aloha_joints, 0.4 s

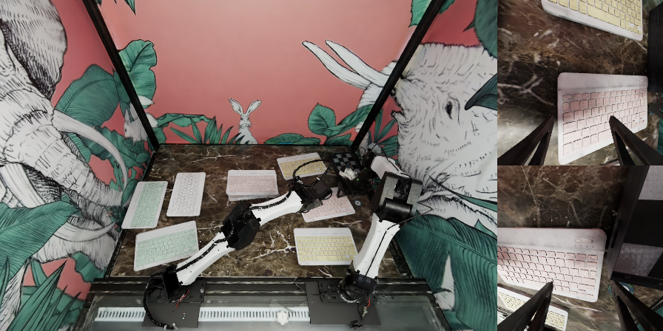R joints -19 125 98 -68 -12 -31, 383 -406 42, -2 22 -98, 17 -96 -22, 80. L joints -59 152 139 -48 -18 -71, 345 -211 43, 48 -26 -84, 17 -91 38, 78. Camera -132 60 869, 64 -1 -77, 0 -100 1
[-1.032, 2.659, 2.426, -0.831, -0.311, -1.240, 0.86, -0.331, 2.175, 1.703, -1.191, -0.206, -0.545, 0.88]

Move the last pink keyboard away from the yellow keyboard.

[-1.031, 2.661, 2.380, -0.778, -0.315, -1.247, 0.85, -0.328, 2.188, 1.642, -1.113, -0.212, -0.545, 0.88]
